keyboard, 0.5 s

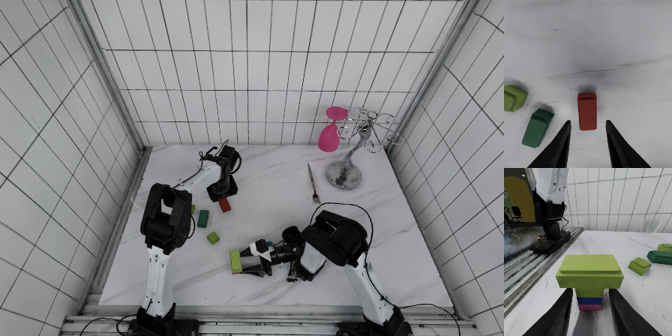R -34 853 315, -98 10 -18, -18 1 98, 50. L -113 834 563, -4 98 21, 92 -4 40, 45. Camera 893, 0 76 64, 100 0 0

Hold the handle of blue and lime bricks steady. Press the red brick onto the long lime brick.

R> x1 L> f30 k3 j1
